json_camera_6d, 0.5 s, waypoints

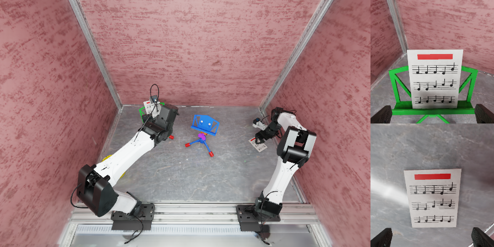R 499 105 961, -6 59 80, 88 -35 33, 90. L -152 -52 747, -39 -43 81, 91 -30 28, 91. Camera 863, 3 -63 -78
{"right": {"position": [0.499, 0.105, 0.961], "rotation": [-0.474, -0.725, 0.499, 0.878, -0.348, 0.328], "gripper": 0.090}, "left": {"position": [-0.152, -0.052, 0.747], "rotation": [-0.124, -0.850, -0.513, 0.914, -0.299, 0.275], "gripper": 0.091}}

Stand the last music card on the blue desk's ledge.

{"right": {"position": [0.502, 0.111, 0.974], "rotation": [-0.492, -0.682, 0.541, 0.870, -0.360, 0.337], "gripper": 0.090}, "left": {"position": [-0.151, -0.052, 0.747], "rotation": [-0.125, -0.849, -0.513, 0.914, -0.299, 0.273], "gripper": 0.092}}
